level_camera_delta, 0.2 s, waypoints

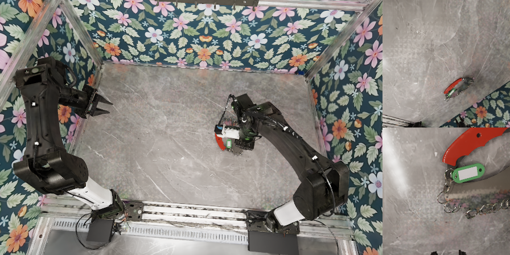R 203 752 267, 1 100 -1, 27 1 96, 14. L -298 622 355, 51 84 20, 40 -44 81, 28. Camera 884, 0 91 41, 100 0 0

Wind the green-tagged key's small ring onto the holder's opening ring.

done
